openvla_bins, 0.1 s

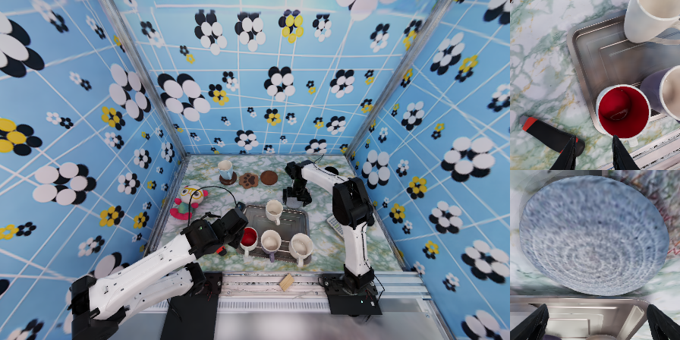R 211 179 831, -1 78 62, 99 8 -9, 91. L -78 245 631, 20 25 95, 90 34 -27, 34. Camera 798, -1 -64 -77

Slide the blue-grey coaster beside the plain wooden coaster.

128 131 131 128 128 128 252 128 128 128 128 128 128 95
